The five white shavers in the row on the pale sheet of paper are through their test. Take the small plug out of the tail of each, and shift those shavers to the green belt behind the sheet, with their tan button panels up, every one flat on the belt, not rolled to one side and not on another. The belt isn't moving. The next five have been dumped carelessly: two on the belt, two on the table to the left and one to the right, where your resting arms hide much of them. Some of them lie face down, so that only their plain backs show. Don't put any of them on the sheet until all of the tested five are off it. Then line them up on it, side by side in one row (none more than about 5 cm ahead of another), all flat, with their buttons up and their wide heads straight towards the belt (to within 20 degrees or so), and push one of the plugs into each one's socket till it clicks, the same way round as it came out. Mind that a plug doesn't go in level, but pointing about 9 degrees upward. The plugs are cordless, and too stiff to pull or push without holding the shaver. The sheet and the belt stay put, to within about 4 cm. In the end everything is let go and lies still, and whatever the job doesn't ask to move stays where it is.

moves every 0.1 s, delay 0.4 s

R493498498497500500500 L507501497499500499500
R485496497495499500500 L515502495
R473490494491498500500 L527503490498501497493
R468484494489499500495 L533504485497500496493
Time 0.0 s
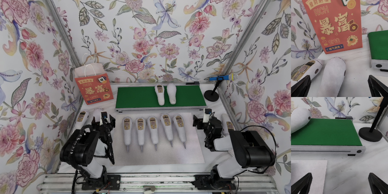C550 R592705378502534594600495500094 L429696373465513593592525531094

R470485494487501500500 L529506483496498496500
R471496490483503500494 L527509481495496496493
R472507487479504499500 L526513480493495496494
R470510484478503499500 L530513480493495496500
R483506488484505499500 L518507486495494497500
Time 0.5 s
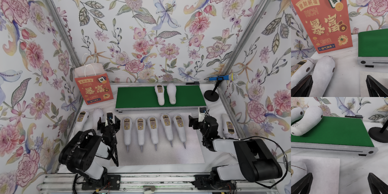C550 R581700377496540592600494507091 L440695371471515595594523525088

R483506488485505499500 L517506487496493497494
R479508488484504499500 L519507486495493497494
R470508489483503498500 L530507483495495497500
R479506492487503499500 L519505487496495498500
R481507490487504498493 L516506486496494499493
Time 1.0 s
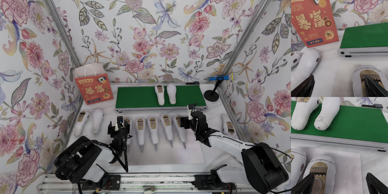C550 R566700373493558581599495512087 L455698365475522594596520521081

R479507488485504498493 L517507484495494499493
R470505489484503498500 L529505482495495499500
R477502491488503499500 L518506486496495500500
R482503490488503498500 L514509484495494502493
R481504488486503498500 L514511482494494503493
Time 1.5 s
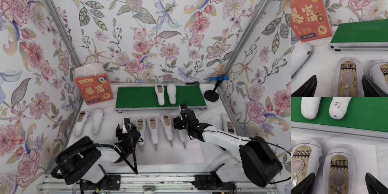C550 R554702370492571570599496515082 L468699361476528593597515520072

R473502489485502498500 L525507481494496502500
R479501490488501498500 L516504485496496502500
R488502489490502498500 L511505485496495503494
R494503489491502498500 L513506483496496504494
R492503491491502498500 L524505482496497504500
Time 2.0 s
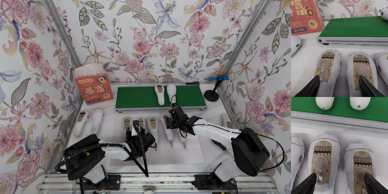C550 R543703367492580559599498516080 L480700356479534592598511519064

R493501494493502499500 L515503485498497504500
R496501495495501499500 L513504486497497504493
R501501495497502499500 L514505485496497504494
R502501496497501499500 L525506484496498504500
R501500498 L518506486496499504500
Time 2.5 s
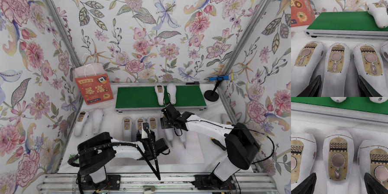C550 R535703365492586550598499517080 L497701350483541590598505517059

R501499498 L515510485495499504494
L515512484495499505494
L526514483494499504500
L518512485495500505500
L515513485495499505493
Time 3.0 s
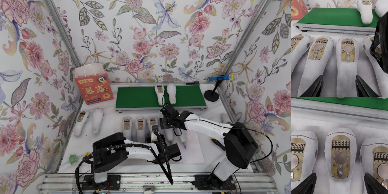C550 R534703364493588548599499517080 L510701345484544589599502517052

L516514485495499505493
L525516485494500504500
L516514487495500505500
L511513487495500506495
L508512489496499506495
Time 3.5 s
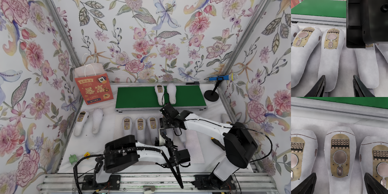C550 R535703364494588546599499516080 L522704340487548587599498516043

L511512489496500506500
L508513489497500507500
L504511490497500507500
L500509493497500507500
L497508494498500508500
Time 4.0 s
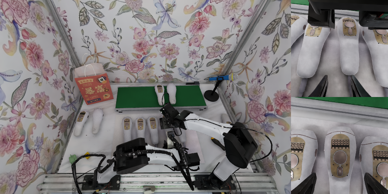C550 R534703364494588546599499516080 L534708336490553584599494515037

L496508495498500508500
L498509494498500508500
L498509494498500508500
L498509494498500508500
L495508495499500508500
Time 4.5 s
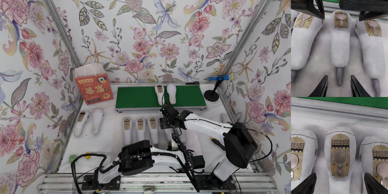C550 R534703364494588546599499516080 L539710334492555583599493515037

L492507496499500508500
L489506497499500508500
L489506498499500508500
L489506498499500508500
L489505498499500508500
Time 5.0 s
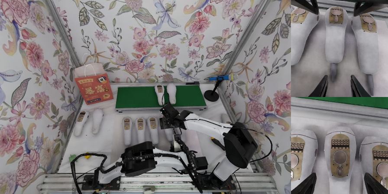C550 R534703364494588546599499516080 L543711333492556582599492515037

L490505498499500508500
L492505499500500507500
L495503499500500504500
hold
L500498500
L501498500
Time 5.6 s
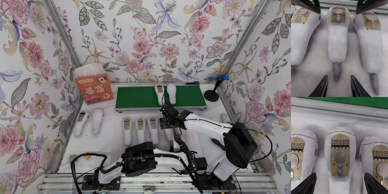C550 R534703364494588546599499516080 L541712332490556582599497515037

L501498501
L501498501
L501498501
L501498501
L501498501
L501498501
L501498501
L501498500
L501498500
L501498501
L501498501
L501498500
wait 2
R500510502500501500500 L500503504501500500500
R499519504501502500500 L500507508503501500500
R500528504 L499511510503501501500
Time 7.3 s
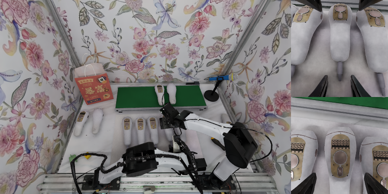C550 R534703364493588547599499516080 L540713332488556582599500515037

R502533500 L497513511503501502500
R505531499 L496513512503500503500
R504525499 L495513512503500503500
R503520500 L494513510503500504500
R504518499 L493514508503501505500
R505517498 L494514507502500505500
